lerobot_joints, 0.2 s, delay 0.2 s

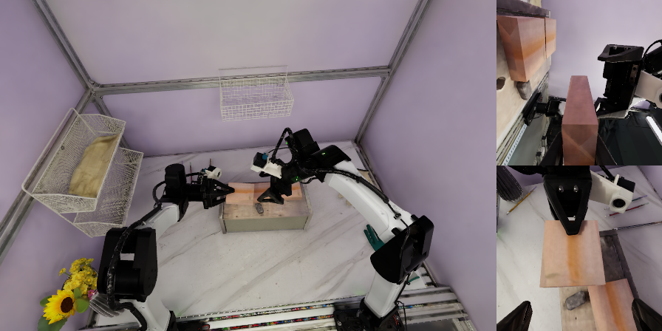R joints 25 106 106 -58 -37 -42, 355 -11 268, 11 73 -67, 98 -18 -3, 91. L joints -7 105 63 21 88 -75, 361 92 234, -9 -100 -2, 10 -3 99, 21. Camera -50 55 882, 63 -4 -78, -8 -100 -2
{"right_j1.pos": 25.3, "right_j2.pos": 105.6, "right_j3.pos": 106.4, "right_j4.pos": -58.5, "right_j5.pos": -37.2, "right_j6.pos": -41.9, "right_grip.pos": 100, "left_j1.pos": -7.1, "left_j2.pos": 104.9, "left_j3.pos": 62.7, "left_j4.pos": 21.5, "left_j5.pos": 87.6, "left_j6.pos": -75.3, "left_grip.pos": 22}

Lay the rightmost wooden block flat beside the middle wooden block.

{"right_j1.pos": 26.2, "right_j2.pos": 107.7, "right_j3.pos": 109.0, "right_j4.pos": -57.8, "right_j5.pos": -39.8, "right_j6.pos": -44.0, "right_grip.pos": 100, "left_j1.pos": -8.6, "left_j2.pos": 104.8, "left_j3.pos": 62.3, "left_j4.pos": 26.5, "left_j5.pos": 84.9, "left_j6.pos": -75.5, "left_grip.pos": 0}
